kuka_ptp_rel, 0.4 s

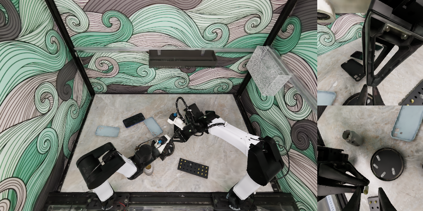R joints 33 96 71 -42 -33 -8, 271 -21 155, 0 64 -77, 74 -52 -42, 27. L joints -49 96 19 69 0 4, 258 1 139, 64 -75 -14, -77 -64 -8, 10. Camera -135 62 908, 64 0 -77, 0 -100 0

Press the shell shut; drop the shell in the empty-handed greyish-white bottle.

R: PTP_REL {A1 -0.30, A2 -5.80, A3 -2.36, A4 1.21, A5 2.26, A6 2.57}
R: GRIP(27.7)
L: PTP_REL {A1 0.05, A2 0.28, A3 0.13, A4 -3.06, A5 0.15, A6 -0.80}
L: GRIP(6.9)
